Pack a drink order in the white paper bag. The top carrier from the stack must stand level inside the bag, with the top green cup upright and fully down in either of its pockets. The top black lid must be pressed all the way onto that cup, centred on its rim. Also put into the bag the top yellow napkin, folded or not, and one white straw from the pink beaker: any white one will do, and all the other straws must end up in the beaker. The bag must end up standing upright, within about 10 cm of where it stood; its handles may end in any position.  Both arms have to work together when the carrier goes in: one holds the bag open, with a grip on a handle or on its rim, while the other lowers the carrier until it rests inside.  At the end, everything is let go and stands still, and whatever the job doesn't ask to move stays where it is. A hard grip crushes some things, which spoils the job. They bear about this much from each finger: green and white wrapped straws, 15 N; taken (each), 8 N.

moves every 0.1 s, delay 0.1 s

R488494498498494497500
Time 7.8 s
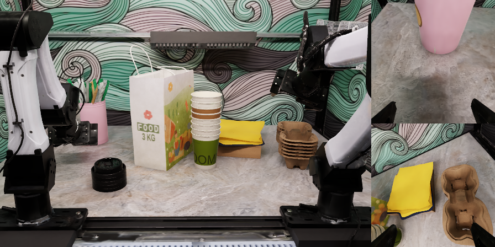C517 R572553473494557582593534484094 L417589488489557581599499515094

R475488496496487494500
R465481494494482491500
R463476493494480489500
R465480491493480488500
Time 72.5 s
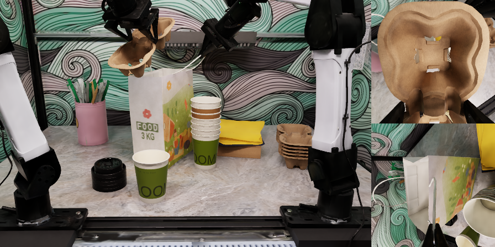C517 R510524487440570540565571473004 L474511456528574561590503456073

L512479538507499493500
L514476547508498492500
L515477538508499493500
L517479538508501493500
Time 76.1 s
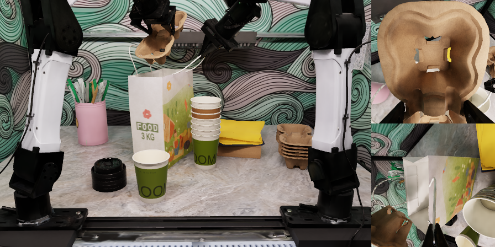C517 R510524487440570540565571473004 L484507493531568566591500458073

hold
L499516500496500502500
L500531501493500504500
L500536502492500504500
L501534502493501503500
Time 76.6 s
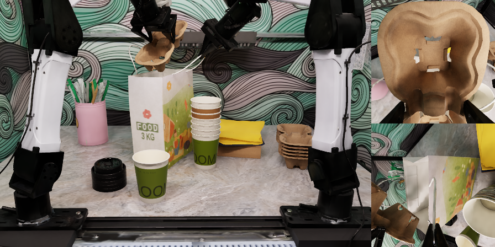C517 R510524487440570540565571473004 L484518493527575560591501458073

L502531503494500501500
L501529504494500501500
L500530504495500501500
L501532505495500501500
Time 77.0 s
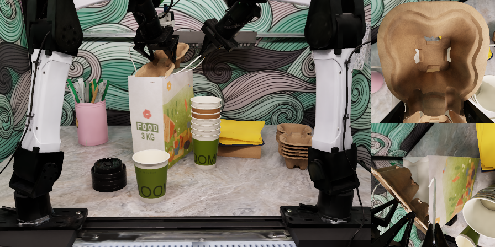C517 R510524487441570540565571473004 L484529493524581554591501458073

L501532504495500501500
L501532504495500501500
L502534505495499501500
L501532504496499501500
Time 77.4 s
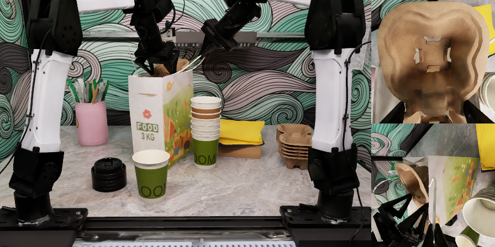C517 R510524487441570540565571473004 L484539493522585548590501457073

L501536504495499501500
L502540504493499502500
L504537503493500502500
L505541502492500503500
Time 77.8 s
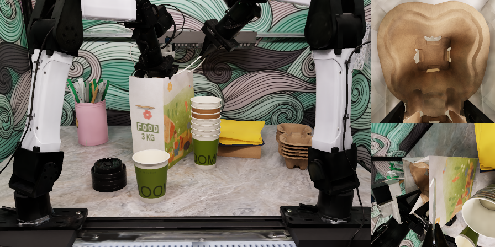C517 R511524487441570540565570473004 L483552494518589543591501458073

L504541501491500503500
L503535501492500502500
L503539500491500503500
L502543499489500503500
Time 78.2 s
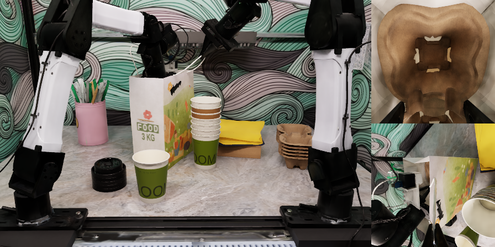C517 R511524487441570540565571473004 L484562495515592537591502458073

L502538498490500503500
L502542498488500504500
L502541497488500504500
L501532497490500503500
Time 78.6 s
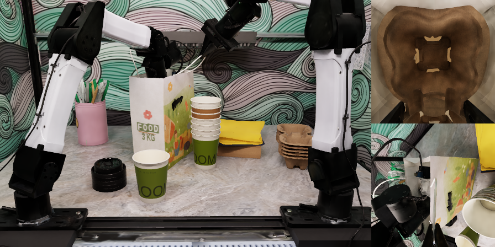C517 R510524487441570540565571473004 L484576495510596526591502458073

L502527498491500503500
L502519498493500502500
L502517499494500501500
L501515498494500501500
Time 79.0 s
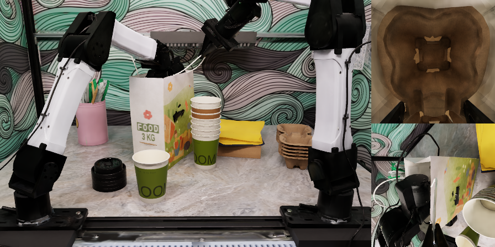C517 R510524487441570540565571473004 L484583495508598520591502458073

L501514498495500501500
L501512498496500501500
L501511498496500501500
L501510499497500500500
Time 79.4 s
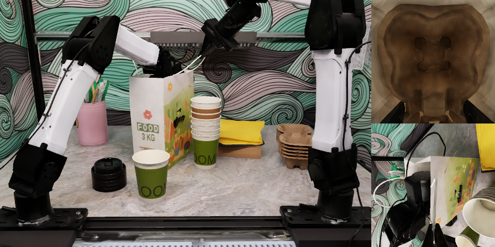C517 R510524487441570540565571473004 L484588495507598517591501458073

L501511499497500500500
L501511499
L500512498497500501500
L500511497497500501500
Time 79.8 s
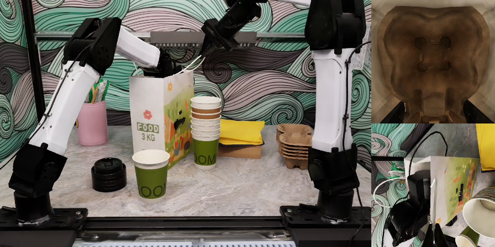C517 R510524487441570540565571473004 L485589495507598517591501458073

L499510496496500501500
L498508496496500501500
L498507496496500501500
L499506496497500501500
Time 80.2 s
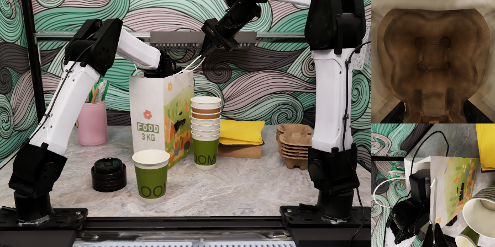C517 R510524487441570540565571473004 L485591495507598516591501458073

L499505496497500501500
L499504496
L499502497
L499501498
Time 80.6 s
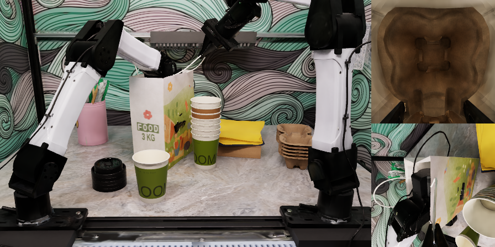C517 R510524487441570540565571473004 L485592495507599515591501458073

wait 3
L500502499
L500503499
L500503499
L500503499
L500503499
L500503499
L500503499
L500503499
L500503499
L499503498
L499503498
L499503498
L499503498
L499503498
L499502498
L499501498499500500504
L499499498
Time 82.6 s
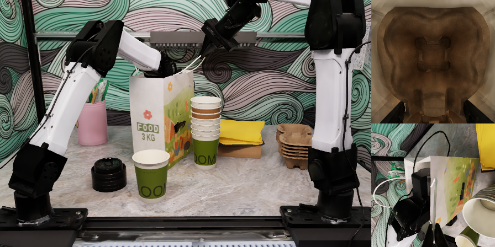C517 R510524487441570540565571473004 L485592495507599515591500458074

L499499499
L500496501
L500489501
L500481501
